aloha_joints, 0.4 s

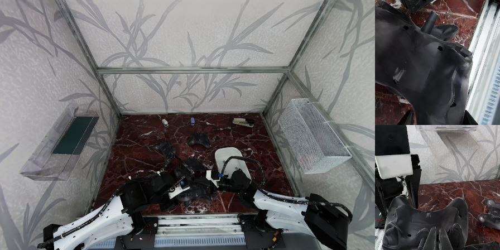R joints 51 68 17 46 -30 -2, 149 15 204, 16 99 -5, 99 -16 -1, 2. L joints -59 48 48 -59 6 7, 93 111 176, 17 -49 -85, -93 -37 2, 51. Camera -82 64 912, 62 -2 -79, -2 -100 0
[-1.027, 0.834, 0.846, -1.038, 0.103, 0.122, 0.55, 0.885, 1.179, 0.297, 0.810, -0.520, -0.035, 0.02]

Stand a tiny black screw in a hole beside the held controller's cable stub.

[-1.026, 0.834, 0.847, -1.039, 0.104, 0.123, 0.11, 0.911, 1.232, 0.337, 0.842, -0.492, -0.028, 0.00]
